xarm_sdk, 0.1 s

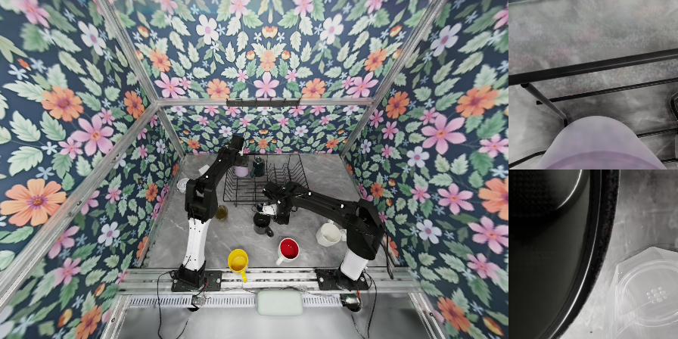R 237 -65 70, -1 -2 -100, 97 -26 -1, 36. L 568 143 122, 56 -11 -82, -17 -99 2, 69. Camera -48 64 801, 63 0 -77, -1 -100 0
right.set_servo_cartesian([236.7, -64.7, 70.0, -179.5, 1.1, 75.0])
right.set_gripper_position(324)
left.set_servo_cartesian([567.9, 142.6, 122.2, 178.8, -34.7, -8.9])
left.set_gripper_position(615)

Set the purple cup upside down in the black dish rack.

right.set_servo_cartesian([236.6, -64.9, 70.2, -179.5, 1.1, 75.0])
right.set_gripper_position(320)
left.set_servo_cartesian([567.6, 143.2, 120.1, 178.9, -34.2, -9.3])
left.set_gripper_position(255)
